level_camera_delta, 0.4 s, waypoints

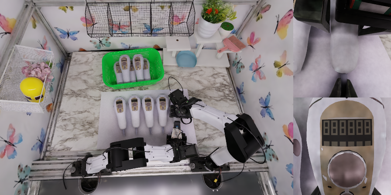R 191 862 323, 0 97 26, 100 2 -7, 53. L 183 873 221, 17 56 81, 98 -15 -11, 9. Camera 894, 1 90 44, 100 -2 0

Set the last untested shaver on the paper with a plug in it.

R502486500499501499517 L500494490500500499521
